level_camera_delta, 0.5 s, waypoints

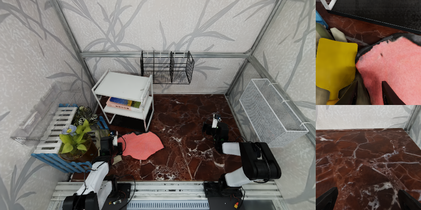R 374 816 509, 8 44 89, 100 0 -8, 91. L -253 853 370, 5 73 68, 100 -7 0, 38. Camera 896, 0 77 64, 100 0 0

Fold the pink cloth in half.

L500517498501498500462
